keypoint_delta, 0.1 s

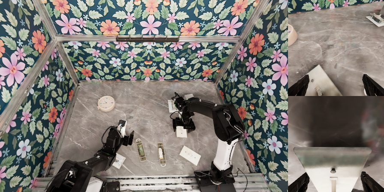R 258 899 418, -1 98 -21, 100 0 -7, 86. L -97 839 391, 29 48 83, 95 -1 -32, 91. Camera 923, 1 79 61, 100 -2 0

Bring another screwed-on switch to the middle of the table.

R499500502504502504495502506 L500500500504500499496500502
